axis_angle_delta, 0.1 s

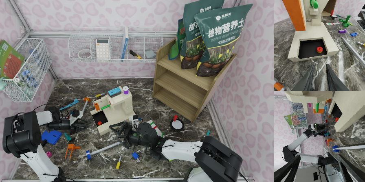R 212 55 168, 35 91 -21, -11 -18 -98, 94. L 317 243 57, 23 -86 -45, -95 -30 8, 29. Camera -122 -55 879, 64 0 -77, -1 -100 -1

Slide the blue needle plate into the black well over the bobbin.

right position: 0.0 0.0 0.0
left position: -2.8 2.6 2.1; rotation: 0.77 0.54 0.34 13.2
